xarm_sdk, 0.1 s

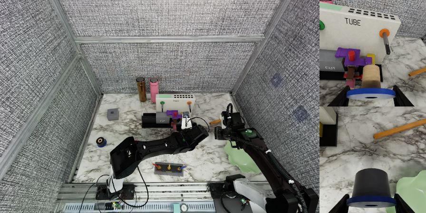R 267 -288 166, 53 -5 -85, -4 -100 4, 62. L 317 -88 197, 91 -10 -40, -3 -99 16, 61. Camera -118 64 887, 63 0 -78, -1 -100 -1
right.set_servo_cartesian([267.4, -288.0, 165.9, 177.3, -31.8, -0.8])
right.set_gripper_position(564)
left.set_servo_cartesian([316.6, -87.8, 196.7, 158.3, -64.2, 17.7])
left.set_gripper_position(559)

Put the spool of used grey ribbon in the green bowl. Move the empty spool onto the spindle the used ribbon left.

right.set_servo_cartesian([246.6, -312.8, 160.3, 178.6, -22.3, 2.7])
right.set_gripper_position(189)
left.set_servo_cartesian([328.9, -119.7, 190.5, 157.0, -63.9, 19.3])
left.set_gripper_position(185)
